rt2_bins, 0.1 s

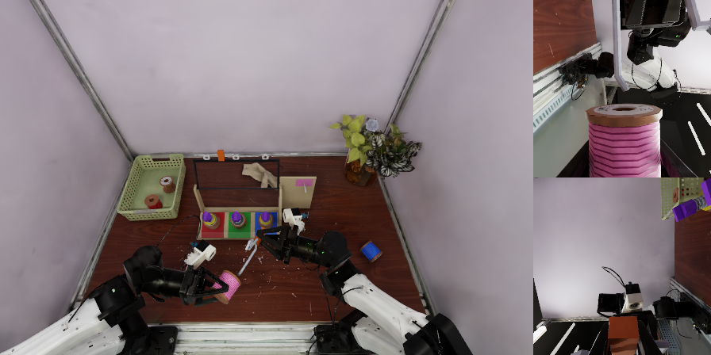R 204 -49 267, 28 96 6, -7 9 -99, 20. L 70 45 250, -12 -98 -17, 1 -17 99, 53. Camera -112 -68 900, 63 0 -77, -1 -100 -1

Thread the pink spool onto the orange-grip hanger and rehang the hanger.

0 128 128 128 128 128 128 255 128 126 128 126 130 131 219
